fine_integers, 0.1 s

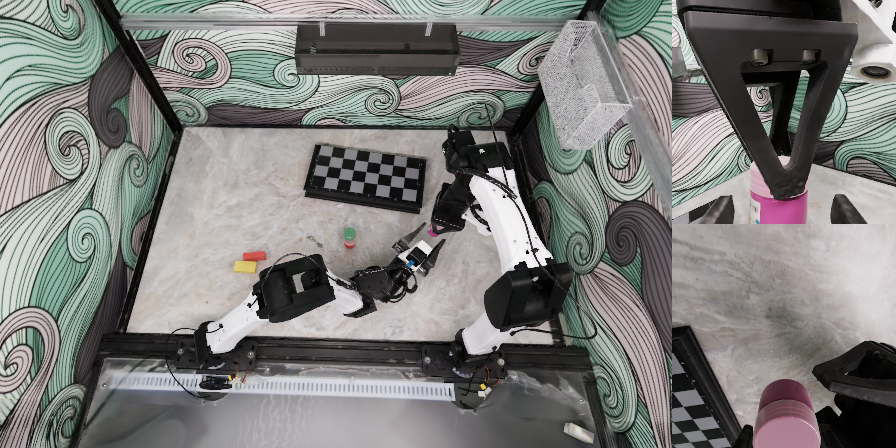R 275 -229 212, -2 14 -99, -95 30 6, 33. L 259 -215 187, 69 -66 30, -62 -75 -21, 52. Camera -140 -16 995, 46 3 -89, 3 -100 -2
27540,-22887,21163,-18116,24770,1836,3315,25906,-21505,18657,14530,-7773,21540,5174

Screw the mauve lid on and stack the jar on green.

26706,-22571,21261,-18419,24789,2140,0,26145,-21604,17565,14884,-8182,21340,4958
